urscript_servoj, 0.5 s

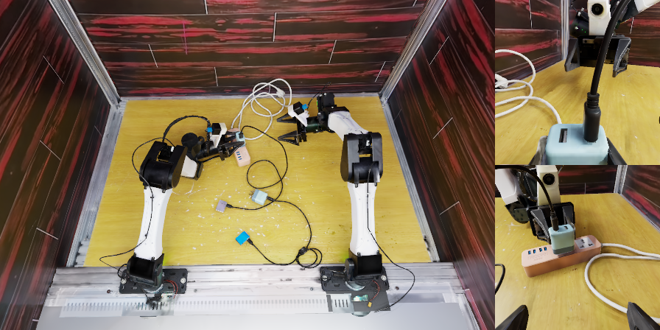R joints 3 145 115 -39 -75 -67, 507 -111 90, 3 97 -24, 100 -4 -3, 81. L joints -13 146 74 80 58 -8, 482 44 66, 31 -95 5, -95 -31 2, 41. Camera -143 12 951, 50 0 -86, -1 -100 -1
servoj([0.0491, 2.5283, 2.0125, -0.6891, -1.3138, -1.1728]) # right
rq_move(32) # right
servoj([-0.2318, 2.5467, 1.2845, 1.4025, 1.0077, -0.1439]) # left
rq_move(144) # left

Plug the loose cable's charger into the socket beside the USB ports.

rq_move(28) # right
servoj([-0.2332, 2.6006, 1.2706, 1.3395, 1.0123, -0.1352]) # left
rq_move(255) # left
